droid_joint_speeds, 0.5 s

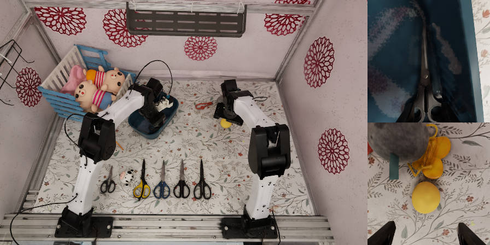R joints 9 116 90 -49 9 28, 444 -259 86, 30 -11 -95, -34 -94 0, 79. L joints -26 139 119 -61 9 18, 444 62 44, 6 -23 -97, -72 -69 11, 30. Camera -107 -39 918, 53 -2 -85, 0 -100 2

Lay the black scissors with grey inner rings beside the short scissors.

[0.00, 0.00, 0.00, 0.00, 0.00, 0.00, 0.15, -0.01, 0.02, -0.08, 0.10, 0.00, 0.00, 0.67]
